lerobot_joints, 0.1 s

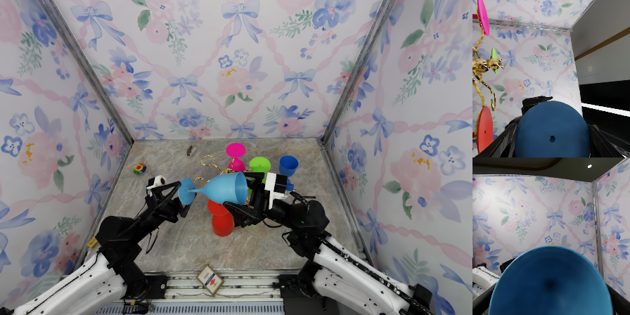R joints 45 47 36 38 -26 17, 156 -49 435, 26 87 41, 97 -25 -8, 92. L joints -40 37 23 38 16 -101, 185 92 381, 50 -77 39, -15 37 92, 73. Camera -107 -59 879, 64 1 -77, -1 -100 -1
{"right_j1.pos": 45.2, "right_j2.pos": 46.7, "right_j3.pos": 36.2, "right_j4.pos": 37.9, "right_j5.pos": -26.3, "right_j6.pos": 17.0, "right_grip.pos": 100, "left_j1.pos": -39.6, "left_j2.pos": 37.5, "left_j3.pos": 23.4, "left_j4.pos": 38.2, "left_j5.pos": 15.6, "left_j6.pos": -100.6, "left_grip.pos": 79}

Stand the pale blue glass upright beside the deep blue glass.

{"right_j1.pos": 45.1, "right_j2.pos": 46.8, "right_j3.pos": 36.1, "right_j4.pos": 38.4, "right_j5.pos": -26.5, "right_j6.pos": 16.8, "right_grip.pos": 74, "left_j1.pos": -39.9, "left_j2.pos": 37.5, "left_j3.pos": 23.6, "left_j4.pos": 38.1, "left_j5.pos": 15.3, "left_j6.pos": -100.6, "left_grip.pos": 65}
